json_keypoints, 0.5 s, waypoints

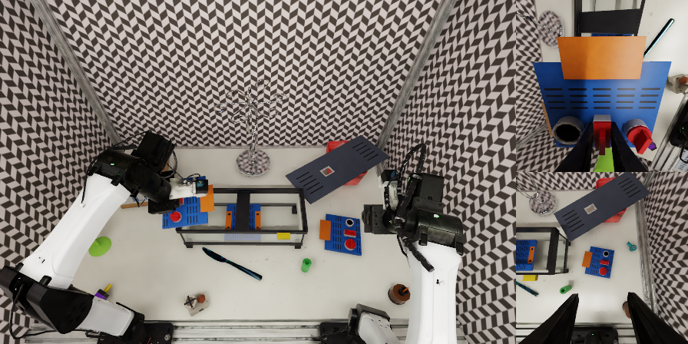R 235 -345 269, 58 1 -82, 0 -100 0, 65. L 288 187 266, 31 -15 -94, -95 -12 -29, 20. Camera -119 -37 889, 63 0 -78, 0 -100 -1
{"right": {"points": [166.2, -345.2, 366.7, 235.4, -301.9, 268.8, 235.6, -387.2, 268.5]}, "left": {"points": [251.5, 204.6, 379.0, 269.5, 184.8, 260.4, 307.1, 189.3, 272.0]}}

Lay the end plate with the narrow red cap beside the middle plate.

{"right": {"points": [166.2, -345.3, 366.5, 235.4, -301.9, 268.7, 235.6, -387.7, 268.4]}, "left": {"points": [280.8, 149.3, 402.3, 320.0, 128.3, 290.3, 338.3, 130.2, 298.1]}}
